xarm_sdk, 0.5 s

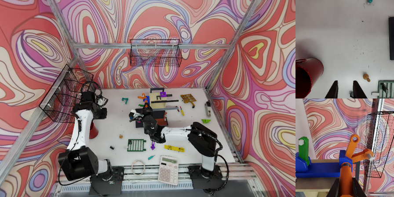R 362 59 234, 100 7 0, 1 -4 100, 18. L 309 348 201, 40 -4 -91, 0 -100 5, 21. Camera -123 65 890, 64 -2 -77, -2 -100 1
right.set_servo_cartesian([362.3, 59.3, 234.4, 90.2, -2.1, 93.9])
right.set_gripper_position(165)
left.set_servo_cartesian([309.1, 348.2, 201.2, 177.2, -23.7, 1.2])
left.set_gripper_position(193)

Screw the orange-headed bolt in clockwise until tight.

right.set_servo_cartesian([363.8, 59.3, 234.1, 89.8, -63.7, 94.4])
right.set_gripper_position(5)
left.set_servo_cartesian([309.2, 348.2, 201.2, 177.2, -23.8, 1.2])
left.set_gripper_position(200)
